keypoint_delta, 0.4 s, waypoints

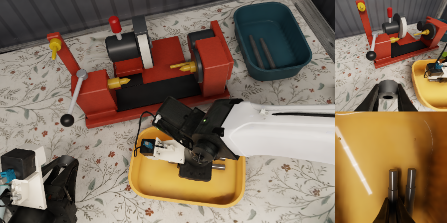R 3 604 187, -19 98 9, 15 -6 99, 12. L -215 439 135, 15 37 92, 99 0 -16, 28. Camera 625, -7 88 47, 100 8 0

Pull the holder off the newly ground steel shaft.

R499500499503499510499501486 L500500500487500502513500498
